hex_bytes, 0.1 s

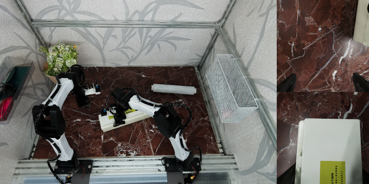R -132 918 395, -51 84 -18, -34 0 94, 94. L -295 863 488, 16 99 4, 34 -2 -94, 94. Camera 991, 2 84 54, 100 -3 0

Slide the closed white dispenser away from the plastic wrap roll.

84D7FE769800800800001800800800800800800000
